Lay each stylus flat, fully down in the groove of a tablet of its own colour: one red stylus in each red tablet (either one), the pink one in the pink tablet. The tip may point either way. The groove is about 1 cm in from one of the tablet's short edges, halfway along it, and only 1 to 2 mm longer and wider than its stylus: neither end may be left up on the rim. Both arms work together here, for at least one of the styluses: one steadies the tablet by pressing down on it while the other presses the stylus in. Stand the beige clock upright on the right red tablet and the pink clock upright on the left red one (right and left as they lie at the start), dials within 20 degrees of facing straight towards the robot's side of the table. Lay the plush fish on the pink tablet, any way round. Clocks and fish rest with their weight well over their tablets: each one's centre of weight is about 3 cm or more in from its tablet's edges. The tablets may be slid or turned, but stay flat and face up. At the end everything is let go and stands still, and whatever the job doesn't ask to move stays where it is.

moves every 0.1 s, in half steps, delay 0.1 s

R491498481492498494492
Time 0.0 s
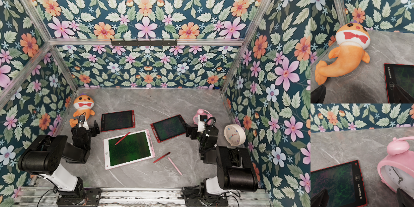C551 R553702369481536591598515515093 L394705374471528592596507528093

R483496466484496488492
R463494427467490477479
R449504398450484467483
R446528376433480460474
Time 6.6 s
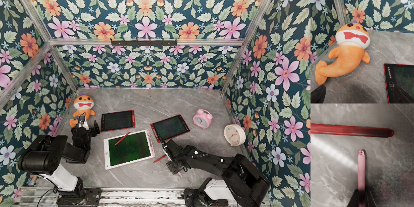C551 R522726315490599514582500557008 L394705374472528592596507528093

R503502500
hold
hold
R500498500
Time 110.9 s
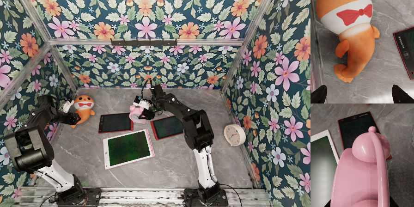C551 R470698384429569508517506598049 L373700379509586551597503477090

R348510528508486506490 L508530503500506493500
R366516523508488506490 L506526502500504493500
R383518520507488505490 L503514502
R428518515506494502490
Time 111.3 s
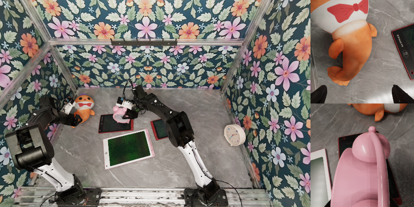C551 R446704386426567502507505600049 L374704379513586550597500475090

R461514514506498502490
R490512507
R494506515508502503490
R493506517509502504490
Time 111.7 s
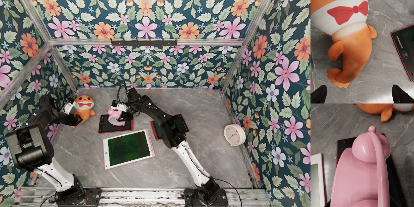C551 R439709386426568498504507600049 L374704380514585551597500474090

R493506517511502505490
R494508515510502503490
R498508513507504500490
R502506511507504497490
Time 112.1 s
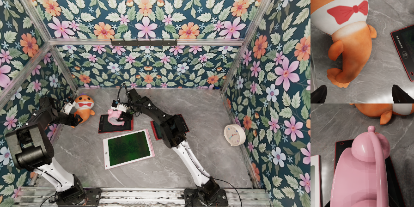C551 R438710387424565499503505600049 L374704380514585551597500474090

R503508510505504496490
R503506510506504495490
R505506511506504495490
R505506511506504495490
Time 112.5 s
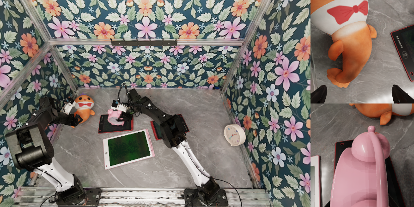C551 R438710387424565499503505600049 L374704380514585551597500474090

R503506510506504495490
R503506510506504495490
R503506510505504496490
R503504510505504496490
R504506508505504496490
R503506507505504496490
R504504508505504496490
R503506510
R504506508
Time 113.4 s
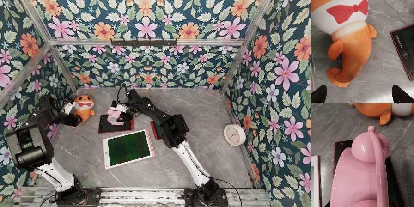C551 R438710387424565501504503600049 L374704380514585551597499474090

R504506508
R505506506
R505506503
R503506502
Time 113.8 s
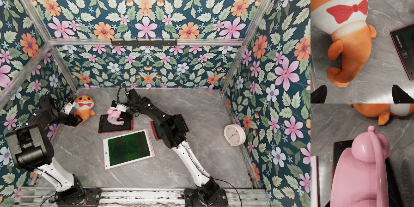C551 R438710387424565502504502600049 L374704380514585551597499474090

R503506500
R501506498
R501506498498500499534
R501506498498500499534
R497498493496496502522
